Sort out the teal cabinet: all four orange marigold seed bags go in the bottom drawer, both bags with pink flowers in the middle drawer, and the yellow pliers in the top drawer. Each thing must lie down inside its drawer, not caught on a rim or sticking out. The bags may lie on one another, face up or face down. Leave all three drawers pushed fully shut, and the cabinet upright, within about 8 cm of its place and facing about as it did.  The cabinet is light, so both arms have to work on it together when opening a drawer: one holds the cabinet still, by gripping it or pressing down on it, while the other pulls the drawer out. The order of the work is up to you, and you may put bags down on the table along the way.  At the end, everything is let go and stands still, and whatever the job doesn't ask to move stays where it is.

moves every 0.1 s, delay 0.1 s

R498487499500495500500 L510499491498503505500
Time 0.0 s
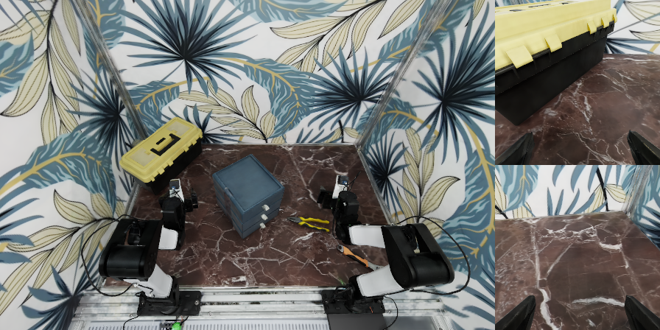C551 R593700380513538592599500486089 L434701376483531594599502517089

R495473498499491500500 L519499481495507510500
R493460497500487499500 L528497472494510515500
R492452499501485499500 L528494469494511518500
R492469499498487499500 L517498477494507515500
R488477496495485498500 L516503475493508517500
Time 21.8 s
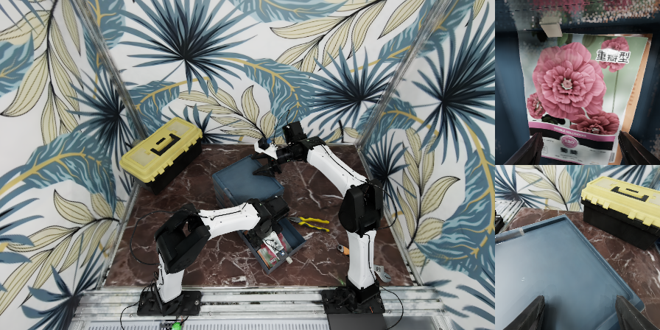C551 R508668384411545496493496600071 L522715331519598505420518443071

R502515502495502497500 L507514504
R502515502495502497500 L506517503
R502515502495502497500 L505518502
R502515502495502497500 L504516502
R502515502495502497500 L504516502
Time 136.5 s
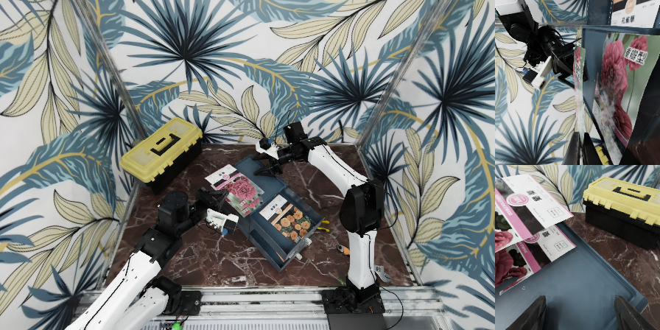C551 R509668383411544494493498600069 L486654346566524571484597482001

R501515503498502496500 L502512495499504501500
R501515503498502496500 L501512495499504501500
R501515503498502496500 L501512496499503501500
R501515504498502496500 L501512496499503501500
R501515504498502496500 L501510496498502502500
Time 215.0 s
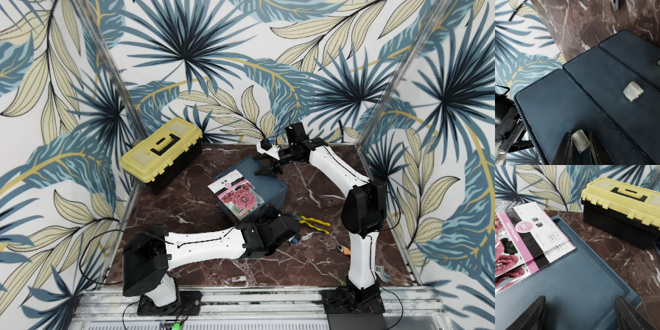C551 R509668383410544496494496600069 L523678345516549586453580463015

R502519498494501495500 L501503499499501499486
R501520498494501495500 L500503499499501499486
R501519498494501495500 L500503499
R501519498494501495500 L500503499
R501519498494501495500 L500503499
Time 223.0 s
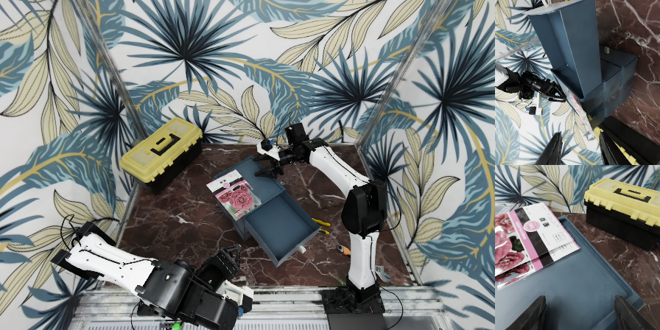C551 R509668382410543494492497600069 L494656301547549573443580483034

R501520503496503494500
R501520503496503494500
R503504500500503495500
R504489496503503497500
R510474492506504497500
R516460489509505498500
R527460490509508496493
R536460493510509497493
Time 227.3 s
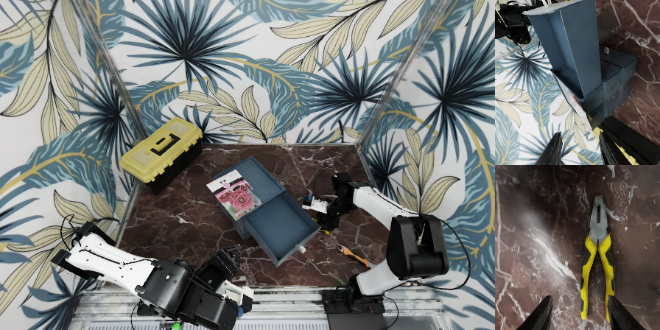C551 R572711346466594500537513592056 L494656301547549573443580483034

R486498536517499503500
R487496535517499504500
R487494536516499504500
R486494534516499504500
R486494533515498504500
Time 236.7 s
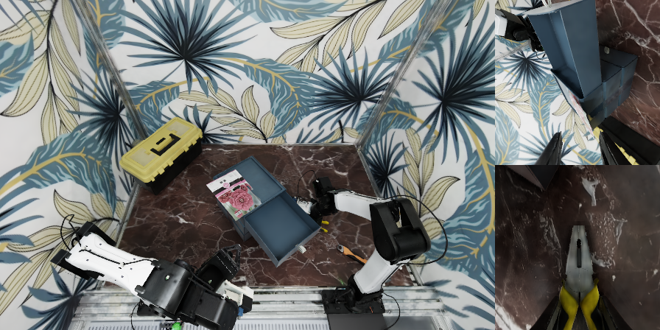C551 R563725356469594512537501593040 L494657301547549573443580482034

R501501499499500500460
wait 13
R501496498
R503490498
R505484498
R507477498
R510462502
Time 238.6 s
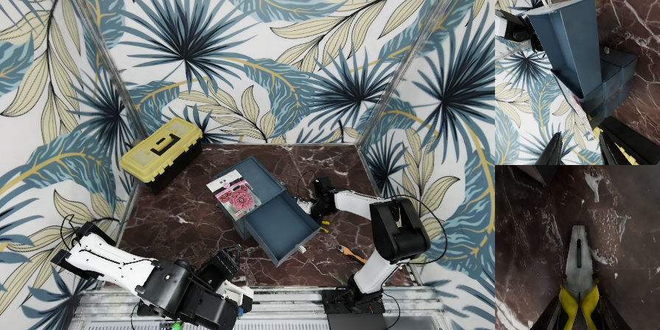C551 R564725355471595509537503593040 L494657301547549573443580482034

R512446507504500502490
R513431513507499503490
R513423515509499503490
R511428511507499503490
R510436505505498503490
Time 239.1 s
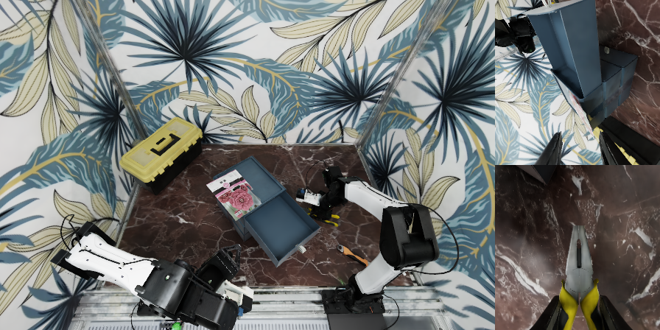C551 R570710357473596508538503592040 L494657301547549573443580482034

R505454499503498503490
R501467497504499503490
R498475497505499504490
R497476501506499504490
R496476504508500504490
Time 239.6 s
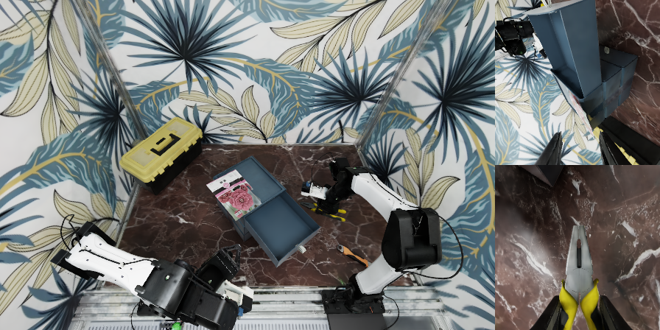C551 R573703357473596504537506593040 L494657301547549573443580482034

R496476505508500504490
R496477506508500504490
R496483506506500504490
R496491505503500503490
R497498502
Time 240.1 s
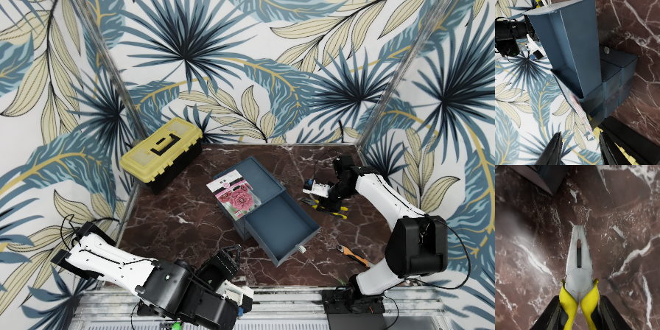C551 R573697358471595510537501593040 L494657301547549573443580482034

R498500501
hold
hold
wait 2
R499483501503503500490
R499465501505506500490
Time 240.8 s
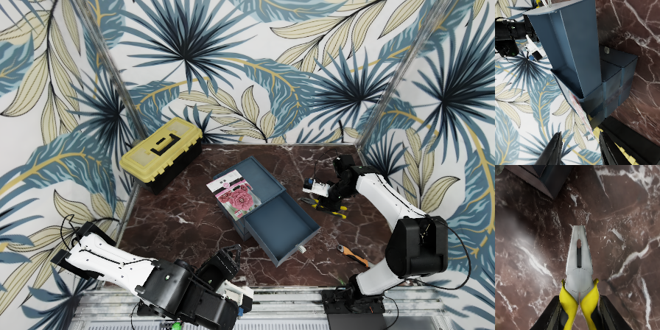C551 R572696358470595511537501593040 L494657301547549573443580482034

R498443500508509499490
R499429499509512499490
R495427493509512498490
R492433488507513497490
R479450478504509497490
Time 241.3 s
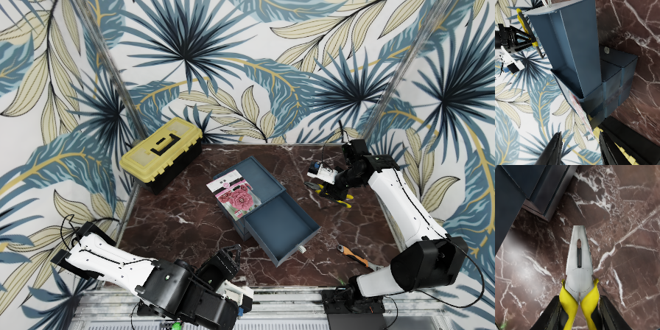C551 R570671360469591527545489589040 L494657301547549573443580482034

R467461472503506498490
R463481471501502498490
R466493476501501498490
R469500482501501498490
R481502492502502498490
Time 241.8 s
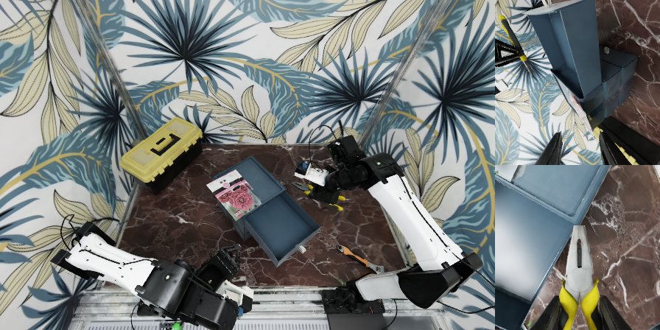C551 R554658348467590528542487590040 L494657301547549573443580482034

R479504492503501499490
R475505491504500499490
R467506488505498499490
R473504494505499500490
R474504497506500501490
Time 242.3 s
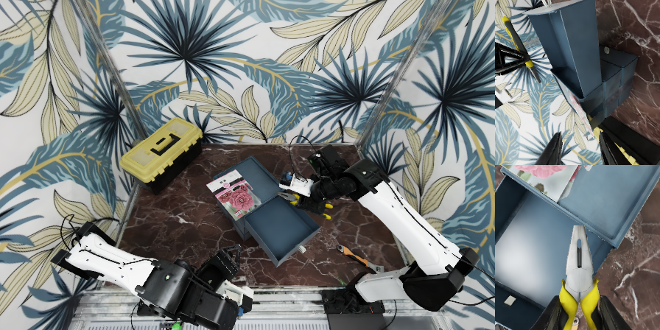C551 R542659340466591524535489593040 L494657301547549573443580482034

R473504498506500501490
R471505496506499501490
R471504497505499501490
R480505503505502500490
R483507506505502500490
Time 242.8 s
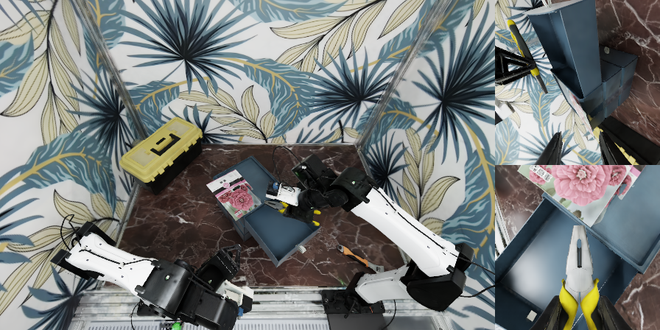C551 R532659333462590523529488595040 L494657301547549573443580482034

R484507507505502500490
R483507507505502500490
R484507507505502499490
R485508508504502499490
R486507508505502500490
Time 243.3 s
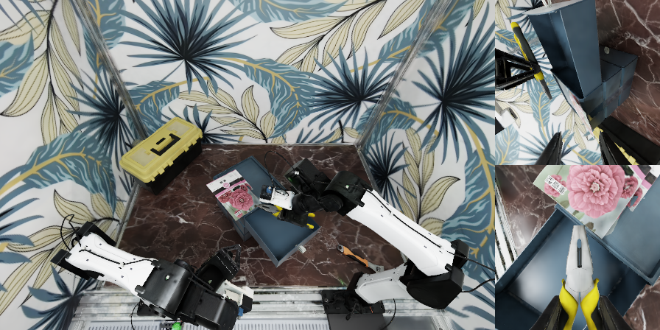C551 R528660331461589522527488596040 L494657301547549573443580482034

R486505508505502500490
R486504508505502500490
R489505509505502500490
R491504511505503500490
R493503512505503500490
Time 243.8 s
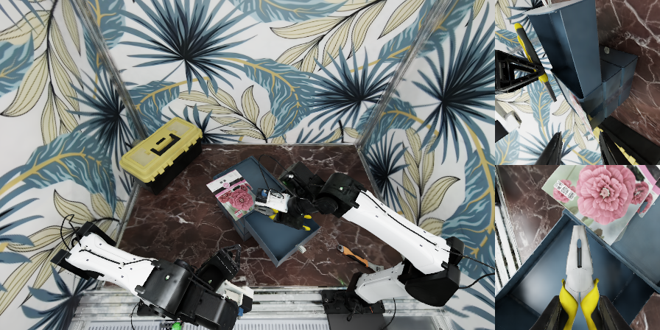C551 R525661330461590522525488596040 L494657301547549573443580482034

R493503511505503500490
R493503511505503500490
R493503511505503500490
R494503510504502500490
R496503507503501500490
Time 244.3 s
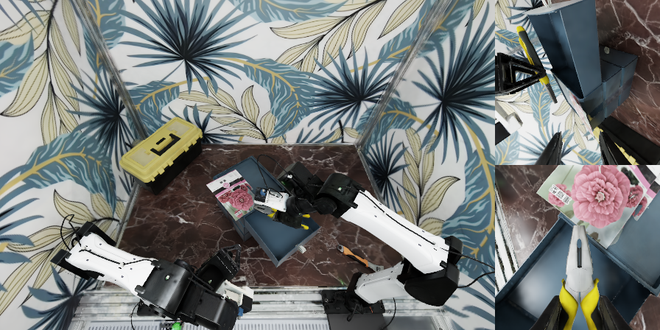C551 R524661331461589524526486595040 L494657301547549573443580482034

R498502504
hold
hold
hold
hold
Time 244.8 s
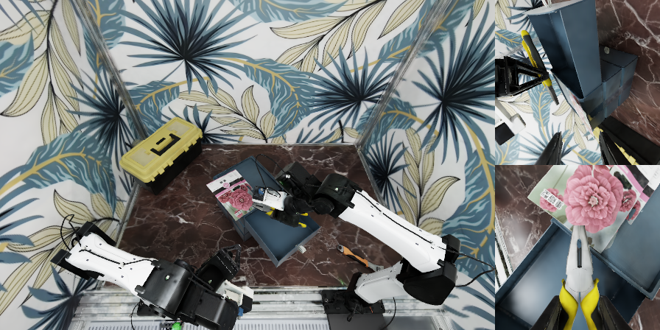C551 R523661333462588527527483595040 L494657301547549573443580482034

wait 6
R503507495496496498490
R505513491492492496490
R507521487487487493490
R510525483484483492490
R511527484485484492490
R510526483486485494490
R508526485490489496490
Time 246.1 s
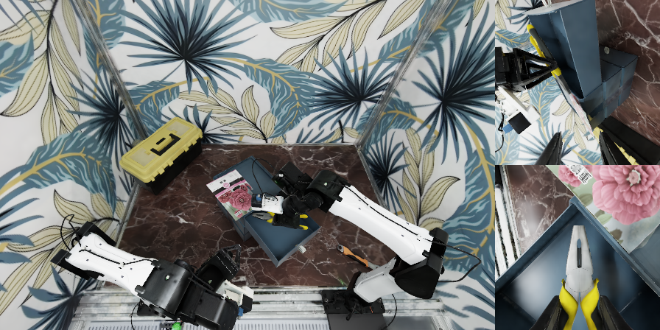C551 R524668330466593512514492599040 L494657301547549573443580482034

R506527488492493498490
R504526493495496500490
R501523497497498502490
R500519500499499503490
R499516500499499504490
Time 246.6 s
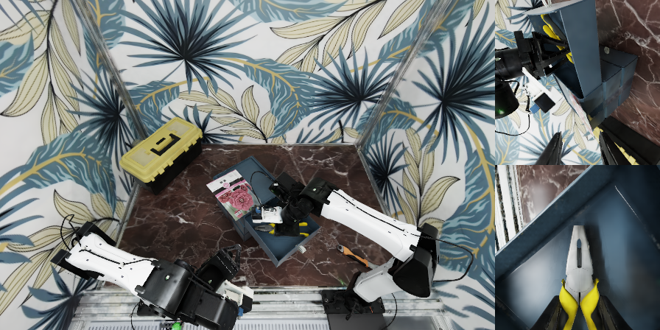C551 R527681327472596501505501600040 L494657301547549573443580482034

R499511500500500504490
R499507500500500504490
R501505498
R503505496497500501490
R503506496496499500514
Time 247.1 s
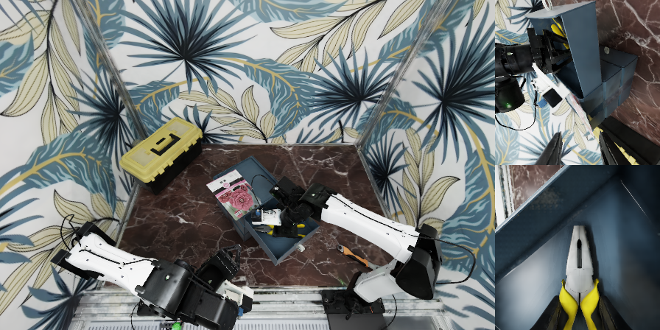C551 R526686328468595504505498600040 L494657301547549573443580482034

R504506495496499499511
R504506494496499499511
R506506493495500498500
R509500494496500498500
R511493494496500498500
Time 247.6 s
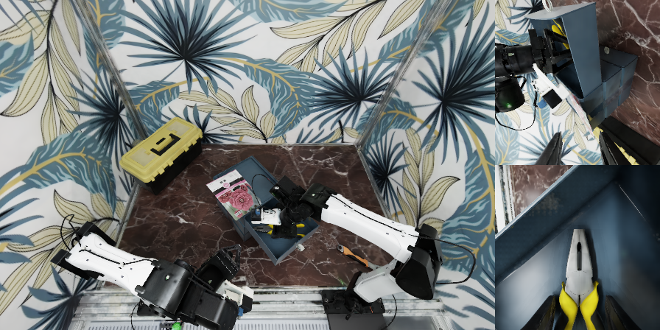C551 R525686328466594503505498600051 L494657301547549573443580482034

R510480495497500498500
R509467496
R504453498
R501449499
R501456497
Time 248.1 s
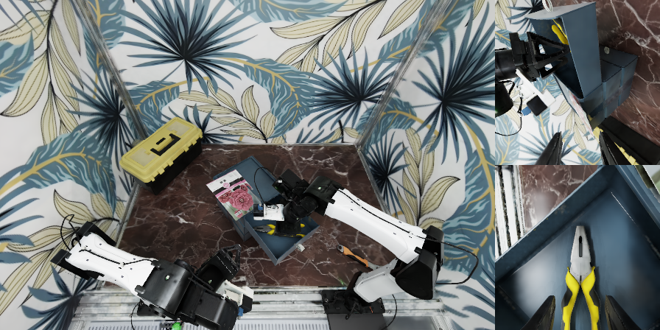C551 R526676328466594502505500600051 L494657301547549573443580482034

R502465495497500496500
R505480493497500495500
R506491493497500496500
R506498493497500496500
R504498495498500497500
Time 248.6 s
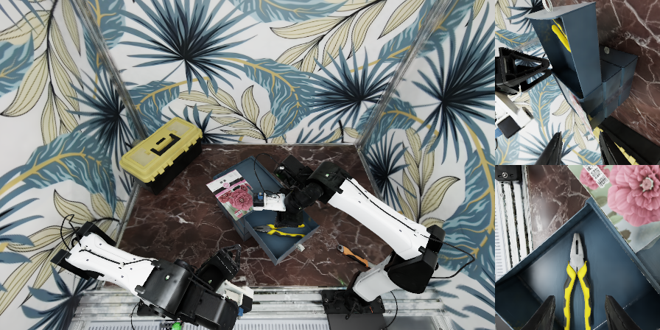C551 R526665328466594502505500600051 L494657301547549573443580482034

R502497498
R500496499
R500496499
R500497499
hold
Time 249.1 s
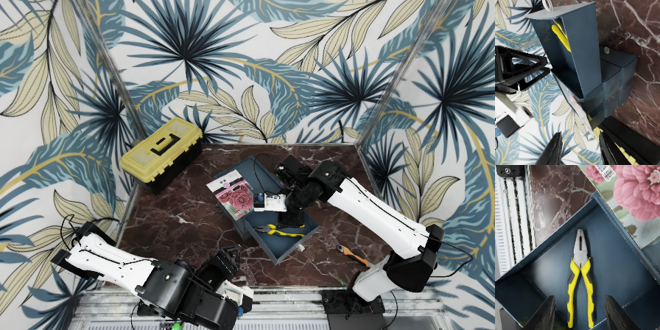C551 R526665327468595500505502600051 L494657301547549573443580482034

hold
hold
hold
hold
hold
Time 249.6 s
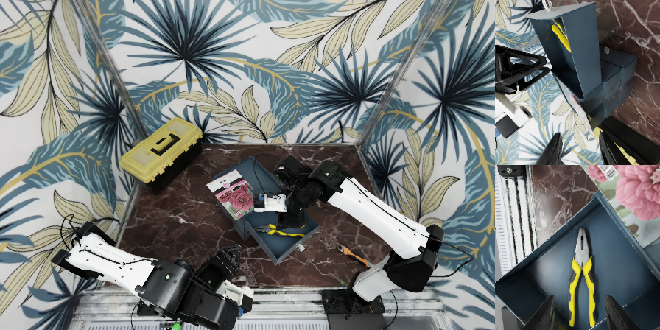C551 R526665327468595500505502600051 L494657301547549573443580482034

R503493514500503505500
R507485526500506510500
R506486524499505509500
R505484527499505512506
R502483528498503514506
R501482528498503516500
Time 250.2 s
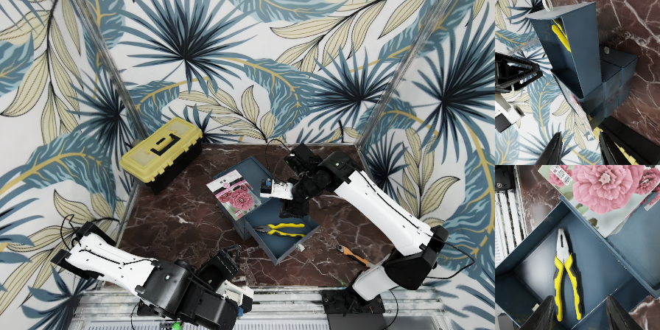C551 R530660335461592503514502599055 L494657301547549573443580482034

R499482535499502518500 L514502498500499500489
R493483536499499520500 L527504496500498500489
R489485535500498520500 L534504495500497499494
R482490537501495520507 L541504493500496499492
R477493535503492520507 L544500493499496497492
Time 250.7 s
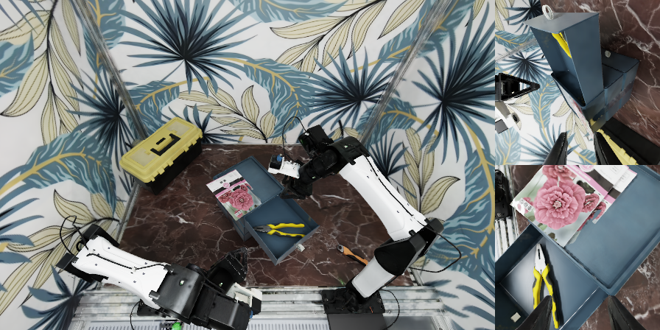C551 R531656350446584505520508598058 L500659300544550575441579482022

R474493535504491520500 L543497494498496495495
R473495537505490521500 L545498495498495495493
R472495538506490521500 L545500495499494495493
R473495535507490521500 L543501495499494496500
R472495536507490521505 L542504499499493496500
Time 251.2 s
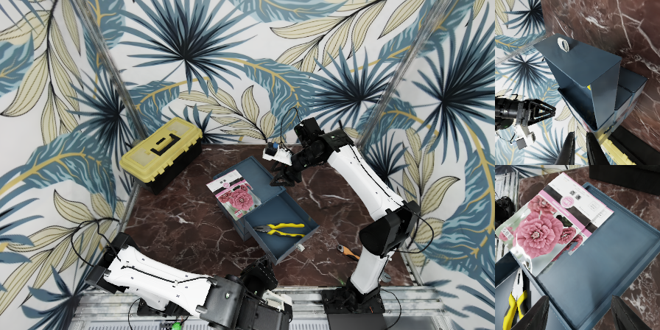C551 R522657364431572501511510599063 L517661297540550577441578480009

R472494536507489521505 L542505504499492495500
R474493536507490521500 L540506506499492496500
R478494531506491518500 L539510510500491496491
R482495525505492516500 L538513513500490496491
R484492522505492515500 L537515516500489496500
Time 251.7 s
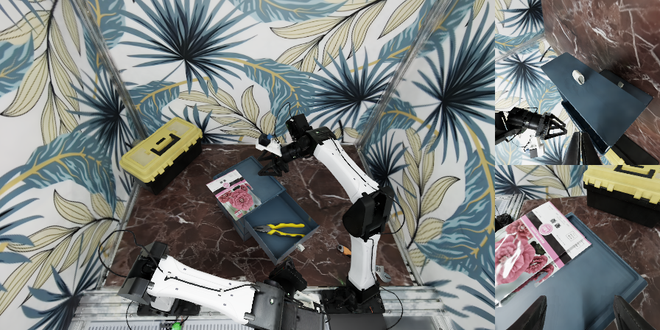C551 R512660377419559497501507600067 L533666298533550580444578474000

R491504515504494512500 L531517524500488497500
R497518508503496509500 L525518530501488497500
R501519504502497507500 L515512525501491497500
R502517502503498506500 L503506524501495497500
R502508503506498506500 L494500522501498496500
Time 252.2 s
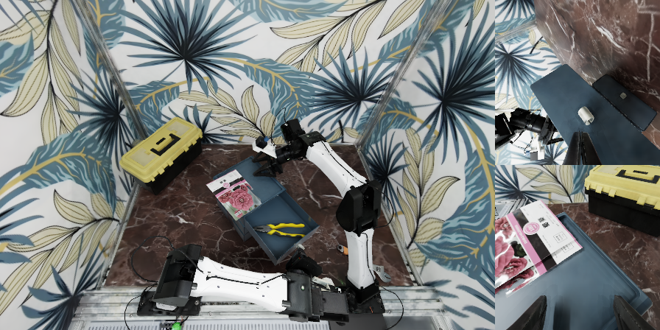C551 R508667381415552493495507600067 L543673307522550583448579466000

R504513502504499504500 L484499529
R505518502 L477495536
R506518502 L483492531
R507517501 L483492531
R508516501497502497500 L484494530
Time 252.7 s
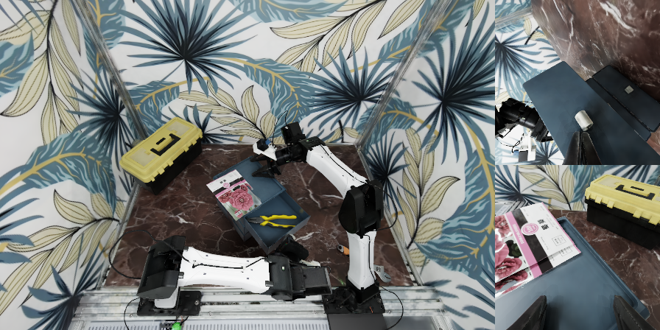C551 R507668381411546494492498600067 L536675318521550584450580465000

R508516500496502496500 L485497527
R509516500496502496500 L483495531
R509516500496503496500 L483495532
R508516500496503496500 L485495528
R508515499495503496500 L483494530
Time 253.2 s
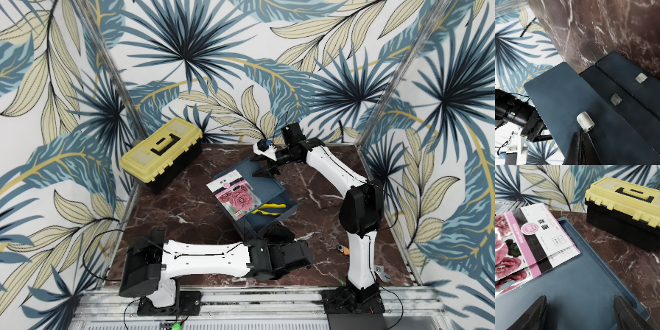C551 R507668381411545494492496600068 L527675330520550584451579465000

R507514499494502496500 L484495531501503499500
R507514499494502496500 L487496526500503499500
R507514499494502496500 L489495523501503499500
R507514499494502496500 L493495518501503498500
R506514499494502496500 L492496518501503498500
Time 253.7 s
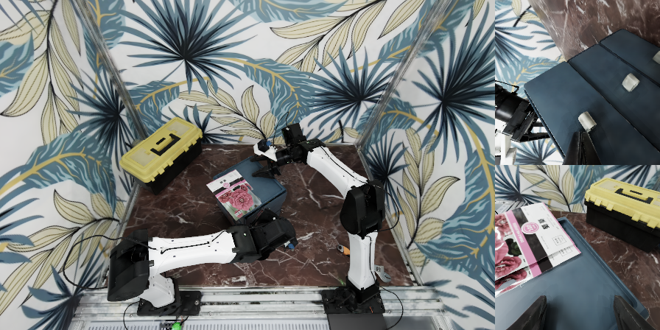C551 R507668381411544495492496600068 L519675341519550584450579464000

R506514499494502496500 L491495519501503498500
R506514499494502495500 L493495515
R506514499494502495500 L491494514
R506514499494502495500 L490494513503496499500
R506514499494502496500 L489494513503495499500
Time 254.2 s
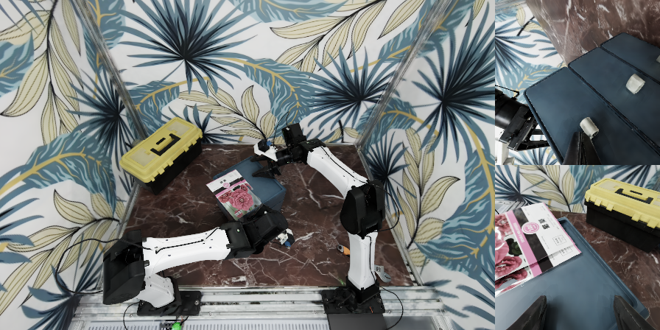C551 R507668381411544494492496600068 L520675343526552581449579466000

R506514499494502496500 L494494503503495499514
R506514499494502495500 L499494493503495500509
R506514499494502495500 L505504485503494500520
R506514499494502495500 L509517477502495501512
R506514499494502495500 L510518482500497501508
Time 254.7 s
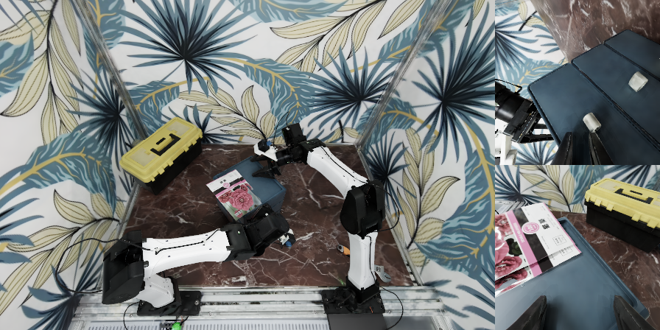C551 R507668381411544494492496600068 L520674342524549584451580466018

R506514499494502495500 L509526487500498501515
R506514499494502495500 L506528491500498500515
R506514499494502495500 L507530492500499499508
R506514499494502495500 L509526492
R506514499494502495500 L510517493500500497500
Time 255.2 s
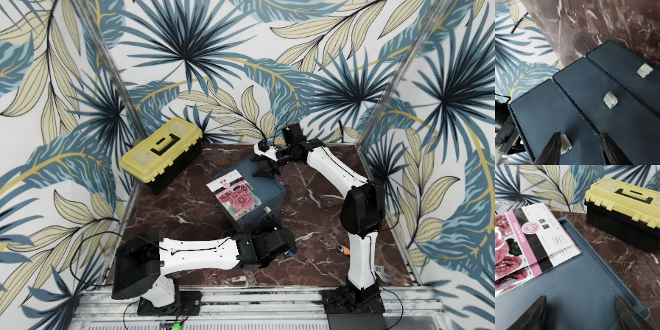C551 R507668381411544494492496600068 L521682338521550584449579466036

R506514499494502496500 L511513493500500496510
R506514499494502495500 L510512494500500497510
R506514499494502495500 L509514493499501498505
R506514499494502495500 L507515493
R506514500494502495500 L507515493
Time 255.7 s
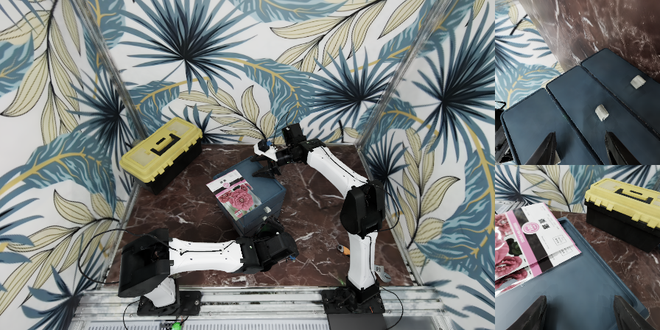C551 R507668381411544494492496600068 L523687337521549584450580466046

R506514500494502495500 L508515493
R506514499494502495500 L508514493
R506513499494502496500 L507510494
R506514500494502496500 L505508494
R506514500494502496500 L505506495
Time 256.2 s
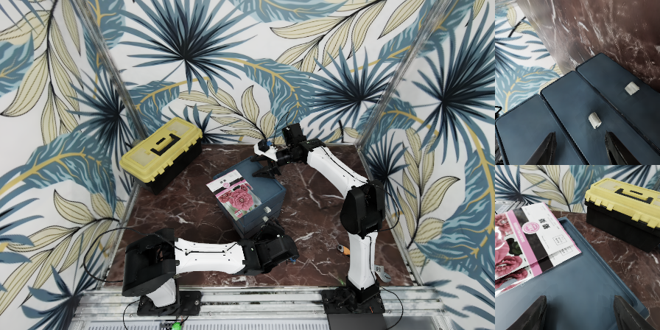C551 R507668381411544494492496600068 L524690336521550584450579466046

R506514500494502496500 L505506495
R506514500494502496500 L505506495
R506514500494502496500 L505506495
R505514499494502496500 L504506495
R506514500494502496500 L502504497
R506514500494502496500 L500502499
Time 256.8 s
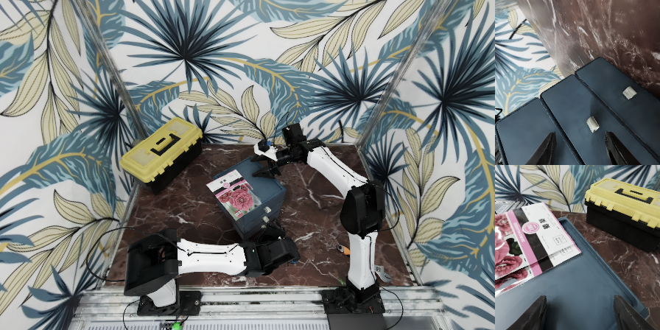C551 R507668381411544494492496600068 L525691335522550584450580466046

R506514500494502496500
R506514500494502496500
R506514500494502496500
R505514499494502496500
R506514500494502496500 L497506507500499500500
R506514500494502496500 L495511512
R505513500494502496500 L496512513
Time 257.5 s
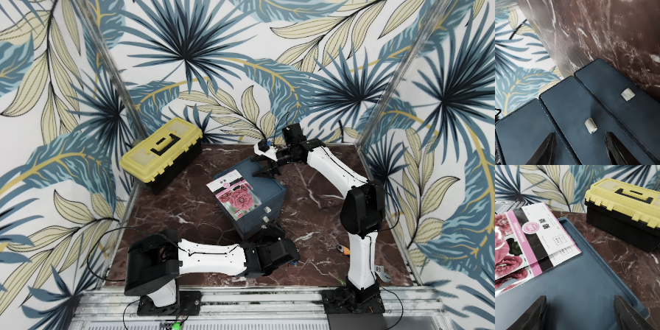C551 R507668381411544494492496600068 L525692335522549584451580466046

R505513500494502496500 L496511514500500501495
R505513499494502496500 L499507512500501500495
R505513500494502496500 L500506510
R505514500494502495500 L500506509
R505513500494502496500 L502504506
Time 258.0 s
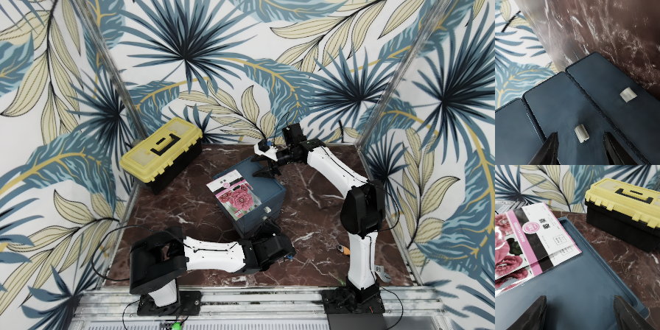C551 R507668381411544494492496600068 L522696340520549585452581465042

R505513500494502496500 L502503506
R505513500494502496500 L501503506
R505513500494502496500 L499504508
R505513500494502496500 L499504506
R505513500494502496500 L501503504
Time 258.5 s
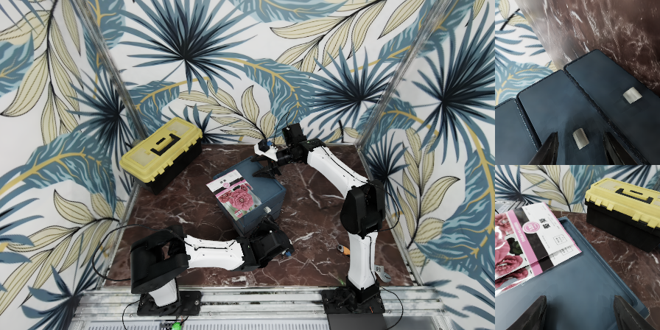C551 R507668381411544494492496600068 L521697342520549585453581465042

R505513500494502496500 L503502502499503501500
R505513500494502496500 L502502501499502501460
R505514500494502496500 L502502501499502501460
R505513500494502496500 L502502501499502501482
R504513500494502496500 L502502501499502501487
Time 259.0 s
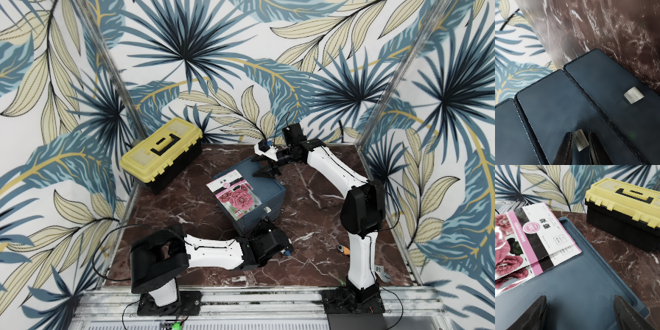C551 R508668381411544494492496600068 L521697343520548585453581465014

R504514500494502496500 L502502501499502501487
R505514500494502496500 L501502501499502501487
R505513500494502496500 L501501501
R504513500494502496500
R503514499495502495500
R503514499495502495500
R503514499495502495500
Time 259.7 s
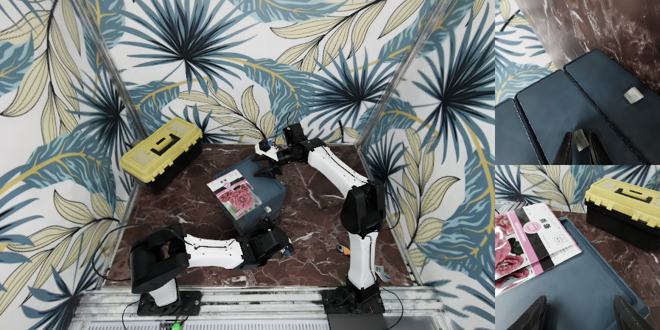C551 R508668382410544494492496600068 L521697343521549585452581465014

R503514499495502495500
R502513499495502496500
R502514499494502495500
R502514499494502495500
R502513499495502496500
R502513499495502495500
R502514499494502495500
R502514499494502495500
R502515499494502495500 L508501488
R502517499495502496500 L517501476
R502517499494502496500 L525501465
R502517499495502495500 L529501458
R501517499494502495500 L522501466
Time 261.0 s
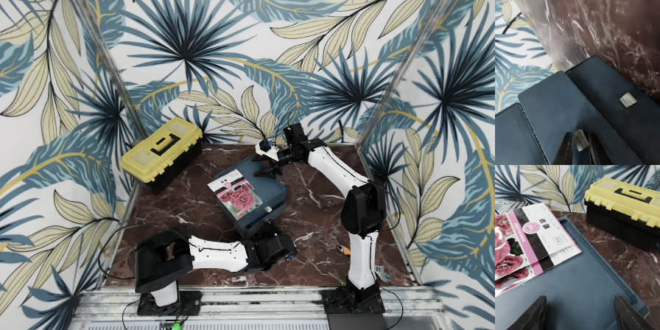C551 R508668382410544495492496600068 L525697339520548585452581466014

R501517499494502495500 L521501467
R501517499494502495500 L522501465
R501517499495502495500 L518501469
R501517499495502495500 L519501466
R501517499495502495500 L520501463
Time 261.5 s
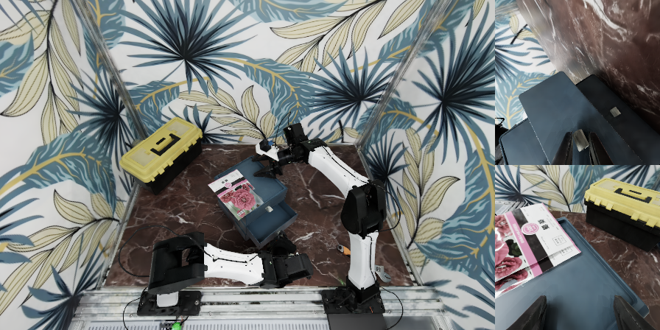C551 R509668382410544495492496600068 L534697328521548585452581466014

R501517499495502495500 L516501468
R501517499494502495500 L517501465
R501517499494502495500 L518501464
R501517499495502495500 L513501469
R501517499495502495500 L513501468
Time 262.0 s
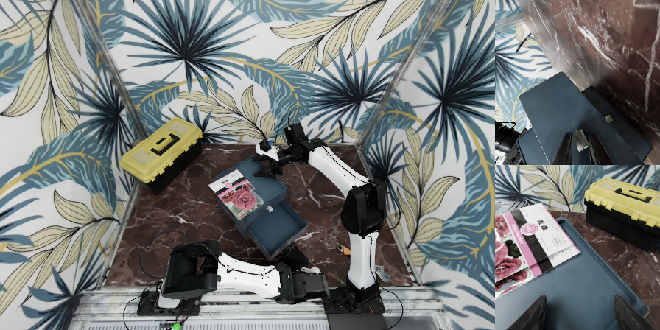C551 R509668382410544495492496600068 L543697317521548585452581466014

R501517499495502495500 L512501469
R501517499495502495500 L508501474
R501517499495502495500 L501501482
R501517499495502495500 L495501490
R501517499495502495500 L494501491
